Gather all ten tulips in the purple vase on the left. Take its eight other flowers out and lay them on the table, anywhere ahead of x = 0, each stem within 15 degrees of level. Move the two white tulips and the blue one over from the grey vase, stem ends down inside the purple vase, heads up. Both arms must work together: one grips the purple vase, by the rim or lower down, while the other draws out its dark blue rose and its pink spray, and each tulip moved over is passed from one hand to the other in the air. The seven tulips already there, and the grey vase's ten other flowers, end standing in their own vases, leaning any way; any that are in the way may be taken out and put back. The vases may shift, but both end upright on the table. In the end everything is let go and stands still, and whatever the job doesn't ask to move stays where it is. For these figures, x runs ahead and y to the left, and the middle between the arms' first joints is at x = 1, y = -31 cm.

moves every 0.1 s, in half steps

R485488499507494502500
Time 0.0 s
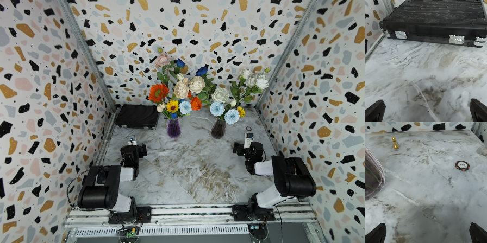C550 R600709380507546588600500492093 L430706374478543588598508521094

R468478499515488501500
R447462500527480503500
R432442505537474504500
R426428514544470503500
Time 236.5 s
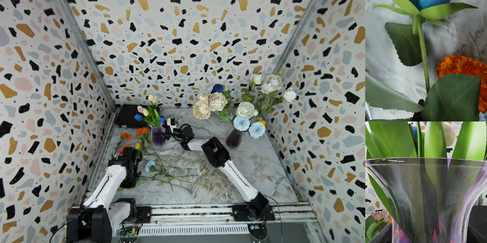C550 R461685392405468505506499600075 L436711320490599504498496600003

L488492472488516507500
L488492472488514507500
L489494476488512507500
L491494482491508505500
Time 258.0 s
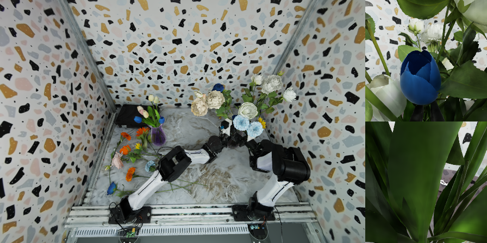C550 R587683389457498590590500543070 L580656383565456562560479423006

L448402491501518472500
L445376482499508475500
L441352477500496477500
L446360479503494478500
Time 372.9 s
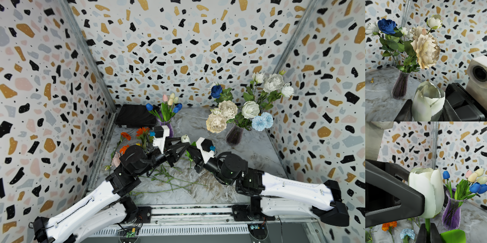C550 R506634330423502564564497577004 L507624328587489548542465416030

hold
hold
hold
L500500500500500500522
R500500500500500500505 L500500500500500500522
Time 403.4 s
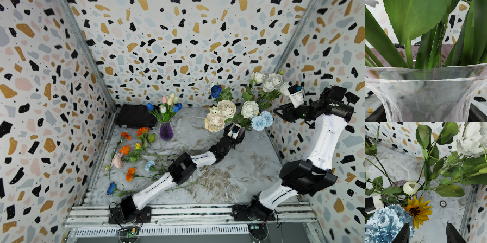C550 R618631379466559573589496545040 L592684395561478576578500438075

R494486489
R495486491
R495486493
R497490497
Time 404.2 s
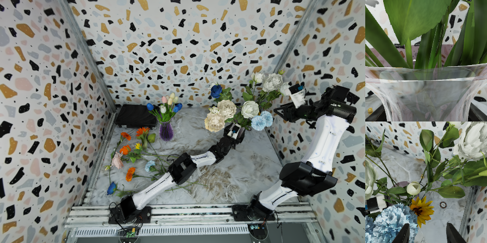C550 R617628377465557574589495546040 L592684395561478576578500438075

R501504502
R501504502
R501504502
R503504501
R503504501
R501504502
R497512516504496501495
R491522529511492502495
R488530543518488502490
R482524549524484502490
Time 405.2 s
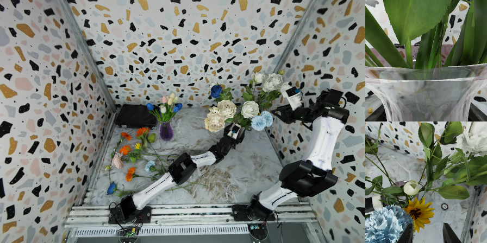C550 R616635381462555574588496548030 L592684395561478576578500438075

R480514550528484501490
R482512545528486501490
R484512533521490499490
R487514524516494498490
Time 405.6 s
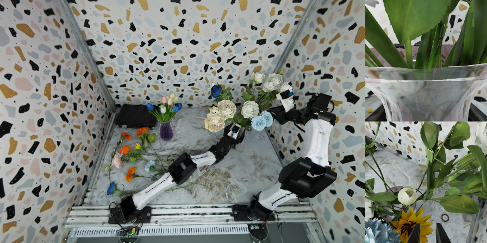C550 R615640387457549576585493552015 L592684395561478576578500438075

R487512511512498498492
R485512501510502499494
R484500491508506499500
R484492485508510497500
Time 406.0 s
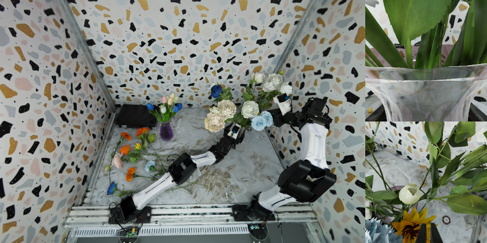C550 R613644386458547578585492552004 L592684395561478576578500438075

R487490481506512498500
R489492481503514497500
R491498482501516497500
R489502483499518498500
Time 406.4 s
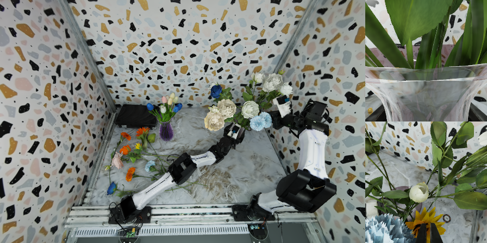C550 R610642382462546581588490547004 L592684395561478576578500438075

R489502483500518500500
R490500484502518499500
R490500484502518499500
R489500487501518497500
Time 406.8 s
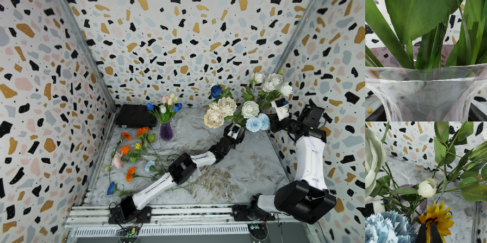C550 R607643378468546583591490541004 L592684395561478576578500438075

R487498488501518497500
R488498490501518497500
R490500489500518500500
R490502491500518500500
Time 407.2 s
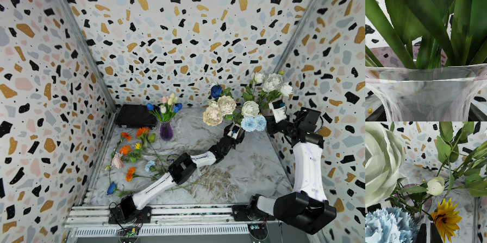C550 R603642374473546584593490536004 L592684395561478576578500438075

R506488504500510500500
R521474516500502500500
R529466528494492500500
R529466532486484503500
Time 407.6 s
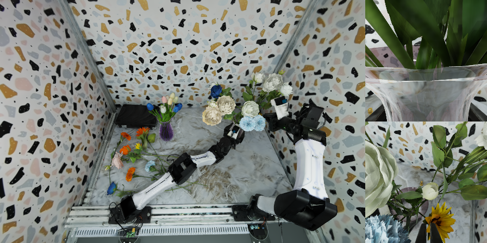C550 R606637377473547584593490535004 L592684395561478576578500438075

R516482526479478506500
R504500516475476507500
R494512502477478508500
R493514498477480508500
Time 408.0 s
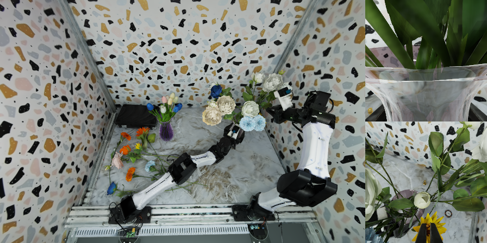C550 R608634382464553577589495545004 L592684395561478576578500438075

R495510498479482507500
R496506501481484507500
R498510501481484507500
R498512501479484507500
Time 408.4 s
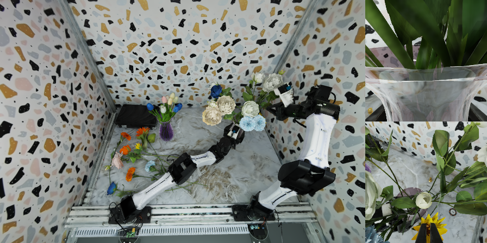C550 R609633383458558570586500551004 L592684395561478576578500438075

R497512499485488505500
R495516493488492507500
R492516488491496505500
R495510493495496504500
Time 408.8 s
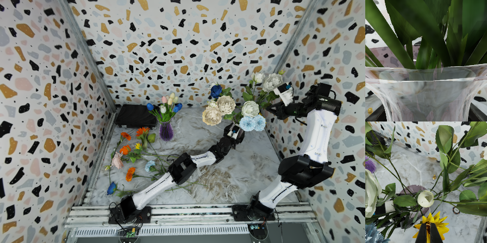C550 R609634383455560566584503554004 L592684395561478576578500438075

R497508497
R497508499
R500506500
R501506502
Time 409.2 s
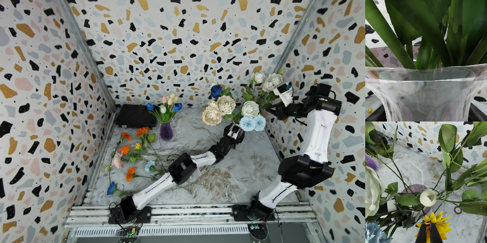C550 R608634382454560565583504555004 L592684395561478576578500438075

R501506504
R501504504
hold
hold
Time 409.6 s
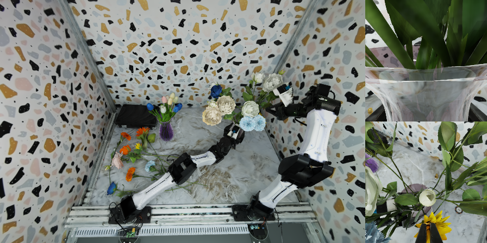C550 R608635383453560565583505555004 L592684395561478576578500438075

hold
hold
R494508508497500497535
R489516517494498496535
R487526524489498493519
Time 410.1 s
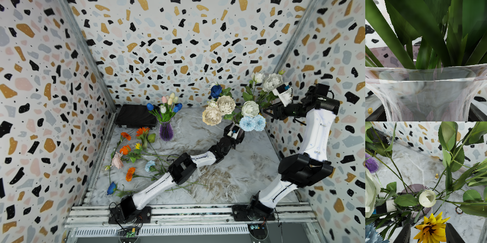C550 R608636384453561564583506556038 L592684395561478576578500438075

R484532527488498490500
R486534526485500488500
R487534524485500486500
R490530520487502488500
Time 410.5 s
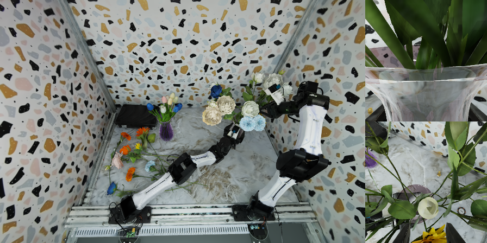C550 R604640388453566558581506559039 L592684395561478576578500438075

R490532519487502488500
R491532516488504490500
R493530515488504490500
R498522513491504493500
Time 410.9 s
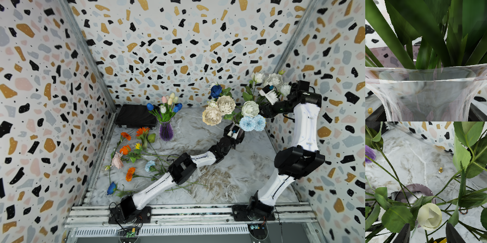C550 R602644391454570554580506560039 L592684395561478576578500438075

R500518513494504494500
R500516511495504493500
R495514510496504495500
R494516513498504494500
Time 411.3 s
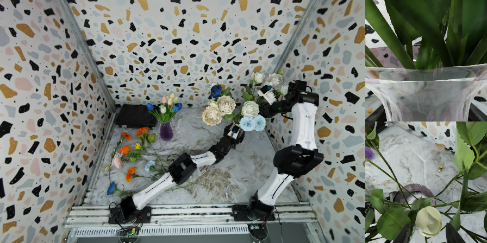C550 R602646392455572553580506560039 L592684395561478576578500438075

R495520515499504496500
R497522514497504497500
R499512509499504496500
R500506506501504496500
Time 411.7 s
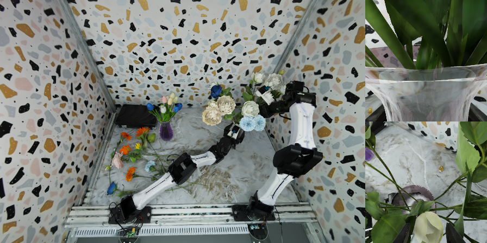C550 R601648393455572553580506559039 L592684395561478576578500438075

R502506506499504496500
R501508504499504496500
R501506502499504496500
R501506502
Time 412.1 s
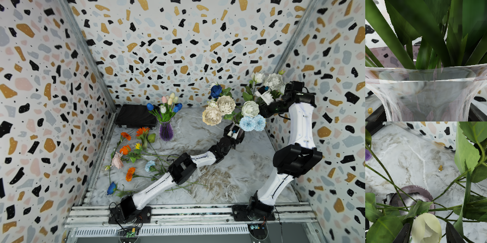C550 R601649393456573553581506559039 L592684395561478576578500438075

hold
R500494500
R499494498
R499494496
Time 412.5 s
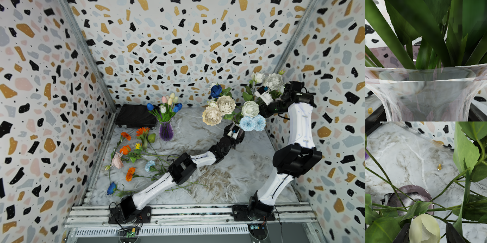C550 R601649394457573553581506558039 L592684395561478576578500438075

R499494496
R499494496
R499494496
R499494496
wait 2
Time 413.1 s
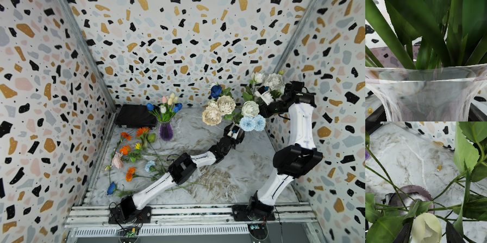C550 R601649393457573553581505558039 L592684395561478576578500438075

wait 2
R500502500500500500495
R500502500500500500495
R498502501500500500493
R499500503500500500493
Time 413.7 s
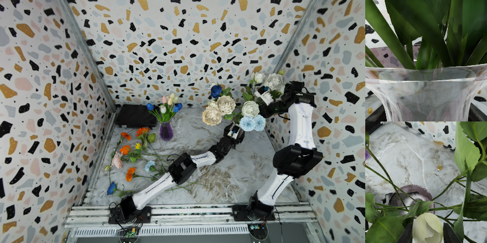C550 R601649393457573553581505558032 L592684395561478576578500438075

R499500503500500500493
R499500503500500500493
R499500503500500500495
R499500503500500500495
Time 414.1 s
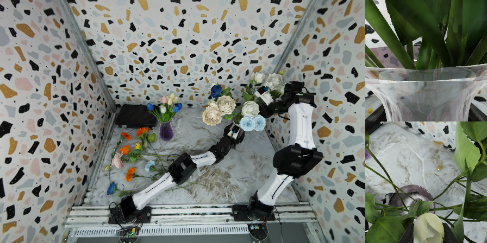C550 R601649393457573553581505558030 L592684395561478576578500438075

R499500503500500500506
hold
R503482497502510499500
R505464490502522499500
R510440480504534499500
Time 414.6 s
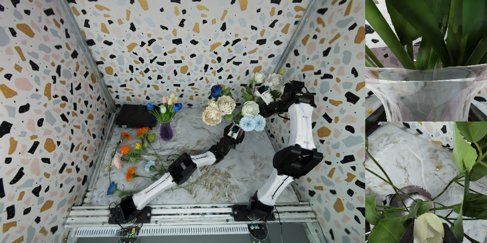C550 R601647393460574555584506554030 L592684395561478576578500438075

R515418471506542500500
R522410467507542502500
R526410467508538504500
R529420462505536507500
